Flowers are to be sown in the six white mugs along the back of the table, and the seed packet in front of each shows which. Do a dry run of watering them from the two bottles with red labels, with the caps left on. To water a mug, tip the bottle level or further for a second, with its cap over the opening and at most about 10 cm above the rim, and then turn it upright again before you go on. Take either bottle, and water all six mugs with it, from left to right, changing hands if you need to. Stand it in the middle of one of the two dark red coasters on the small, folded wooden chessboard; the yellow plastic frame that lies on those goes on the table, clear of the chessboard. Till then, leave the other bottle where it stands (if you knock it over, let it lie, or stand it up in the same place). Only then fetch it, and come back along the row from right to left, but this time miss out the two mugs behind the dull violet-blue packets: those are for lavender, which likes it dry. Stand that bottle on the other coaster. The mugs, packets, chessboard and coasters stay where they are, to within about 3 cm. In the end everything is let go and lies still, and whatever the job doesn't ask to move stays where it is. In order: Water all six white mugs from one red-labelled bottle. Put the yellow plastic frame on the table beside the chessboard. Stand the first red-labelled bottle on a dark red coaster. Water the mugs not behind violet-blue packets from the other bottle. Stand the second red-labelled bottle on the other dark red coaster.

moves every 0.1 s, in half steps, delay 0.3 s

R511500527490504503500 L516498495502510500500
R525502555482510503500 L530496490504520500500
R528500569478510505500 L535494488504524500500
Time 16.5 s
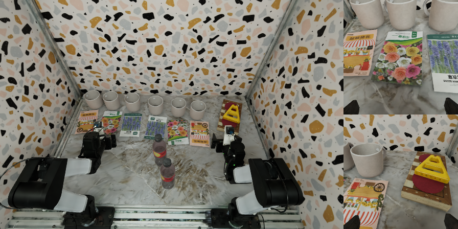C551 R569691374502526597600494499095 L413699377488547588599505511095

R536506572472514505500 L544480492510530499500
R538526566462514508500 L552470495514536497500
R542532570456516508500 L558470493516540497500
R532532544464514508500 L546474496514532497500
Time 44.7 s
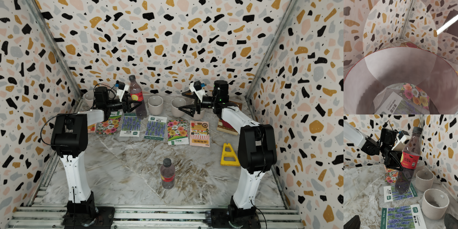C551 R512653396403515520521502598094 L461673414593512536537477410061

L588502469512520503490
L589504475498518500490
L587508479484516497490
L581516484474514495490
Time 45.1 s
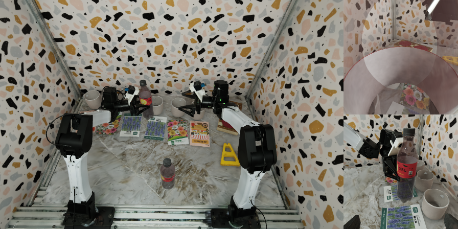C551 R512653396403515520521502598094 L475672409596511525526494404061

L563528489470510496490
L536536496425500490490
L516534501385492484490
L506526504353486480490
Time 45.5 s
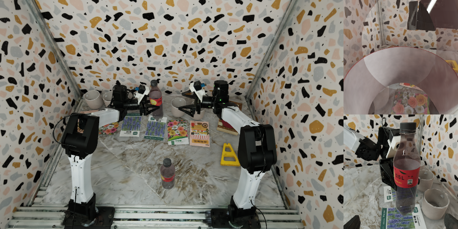C551 R512653396403515520521502598094 L488669406598510517517492402061

L506524504337484477490
L506524504328484475490
L504524504322482473490
L506524504320482474490
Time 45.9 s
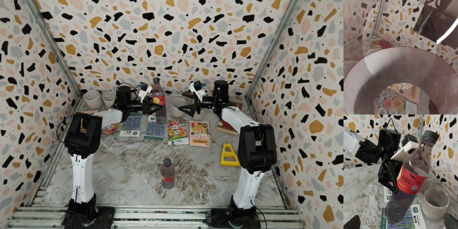C551 R512653396403515520521502598094 L489670405598510516519441421060

L506524504320482474490
L506524502367488481490
L506524502413494489490
L506522502452496495490
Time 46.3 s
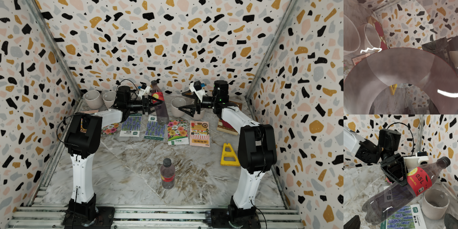C551 R512653396403515520521502598094 L489671405598510516512401490060

L506522502472498497490
L506522502480500499490
L506522502486500499490
L506520502490500501490
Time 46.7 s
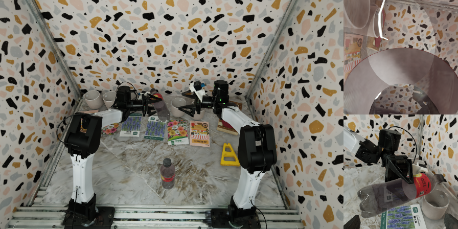C551 R512653396403515520521502598094 L489671404598510516507402521060

L504516500
L504508500
L504500498
hold
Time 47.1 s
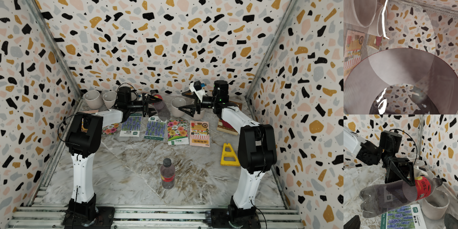C551 R512653396403515520521502598094 L489674405598511516506404528060

hold
L500500500548506507490
L498500500595510515490
L500500500635514521490
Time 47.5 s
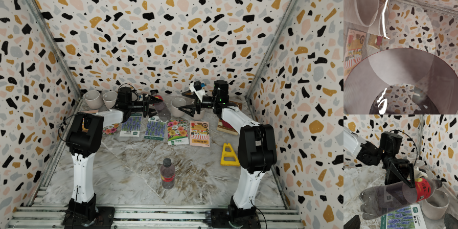C551 R512653396403515520521502598094 L490674405598511516507404529060

L498500500655518524490
L498500500666518525490
L498500500672518527490
L498500500674520527490
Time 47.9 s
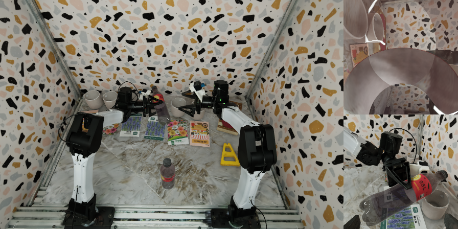C551 R512653396403515520521502598094 L490674405598511516515403480060

L500500500676520527490
L510492491637520519490
L519486483595520513490
L525482477558520507490
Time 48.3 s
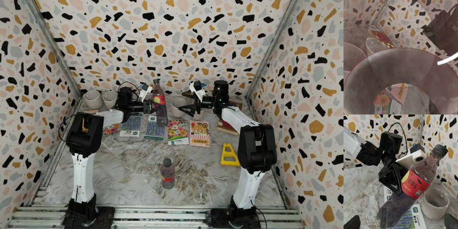C551 R512653396403515520521502598094 L490673406598512516519449416060

L519486479534516504490
L513488479522516501490
L509488479516514501490
L509486479514514499490
